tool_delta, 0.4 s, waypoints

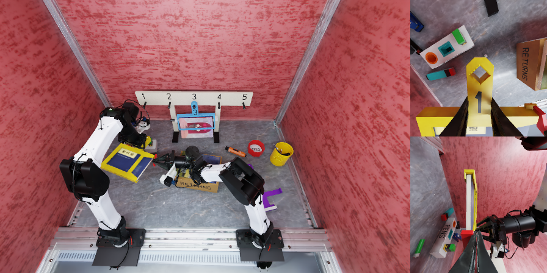R -223 670 399, -100 -4 1, 4 -100 5, 0. L -317 680 493, 5 99 13, 93 0 -37, 34. Camera 881, 0 77 63, 100 0 0

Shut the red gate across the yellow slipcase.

R496486509503499502500 L500501500500500499466
